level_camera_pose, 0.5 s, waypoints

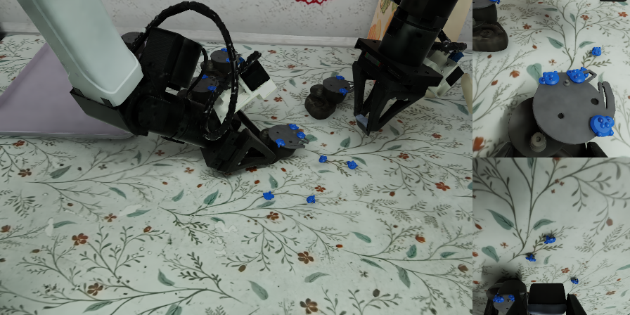R 193 320 468, -22 97 -8, 35 0 -94, 29. L 44 390 484, 83 51 24, 29 -2 -96, 54. Camera 413, 2 65 76, 100 -3 0
R548580367478597492535500406029 L511598371583551524529498404054

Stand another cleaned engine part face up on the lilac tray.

R542579366467594487533499406000 L513594364592538503500507400013
